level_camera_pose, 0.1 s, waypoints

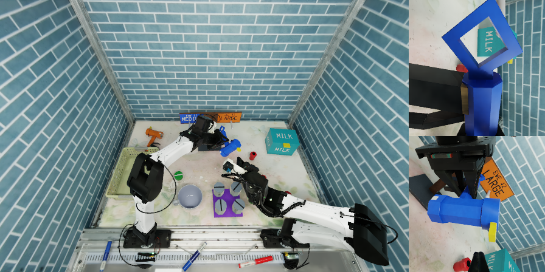R 163 649 406, -16 16 97, 56 -79 22, 0. L 113 676 533, 80 53 29, 56 -83 -4, 23. Camera 883, 1 77 64, 100 -1 0
R541662352484516597556421522000 L528669383580553529556417496023

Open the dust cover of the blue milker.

R539663356483516597556420523000 L528669383579553530556417497000
